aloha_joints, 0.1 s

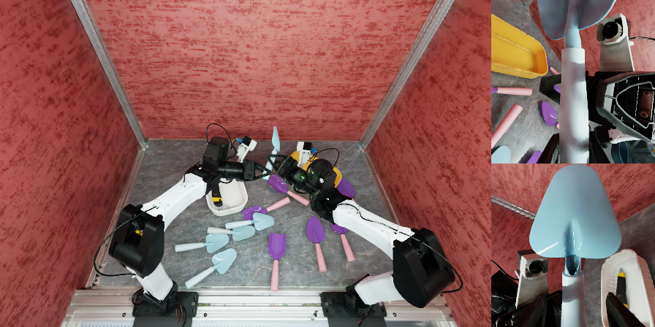R joints 28 84 52 27 -18 63, 384 -41 279, 70 71 -9, 27 -38 -88, 51. L joints -25 96 73 -3 54 -35, 345 -15 262, 12 -96 -26, -51 -28 81, 24. Camera -125 62 887, 63 -1 -78, 0 -100 2
[-0.439, 1.675, 1.277, -0.061, 0.948, -0.617, 0.27, 0.488, 1.461, 0.903, 0.474, -0.311, 1.095, 0.57]

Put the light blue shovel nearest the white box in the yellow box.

[-0.439, 1.675, 1.277, -0.061, 0.948, -0.617, 0.00, 0.490, 1.471, 0.912, 0.487, -0.310, 1.097, 0.58]
